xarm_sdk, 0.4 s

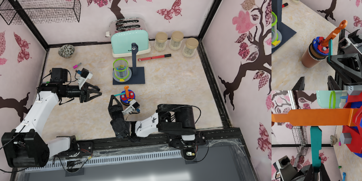R 202 65 192, 98 19 1, 1 2 -100, 11. L 235 137 211, 12 -90 -42, -84 -32 44, 34. Camera -133 -28 915, 45 -3 -89, -8 -100 -1
right.set_servo_cartesian([202.1, 64.9, 191.9, -89.2, 0.8, -79.0])
right.set_gripper_position(96)
left.set_servo_cartesian([234.9, 137.4, 210.5, 134.0, -52.5, -29.6])
left.set_gripper_position(306)

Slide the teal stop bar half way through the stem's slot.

right.set_servo_cartesian([204.3, 54.5, 193.5, -89.2, 0.9, -79.0])
right.set_gripper_position(0)
left.set_servo_cartesian([234.6, 137.5, 210.3, 133.8, -52.5, -29.6])
left.set_gripper_position(314)
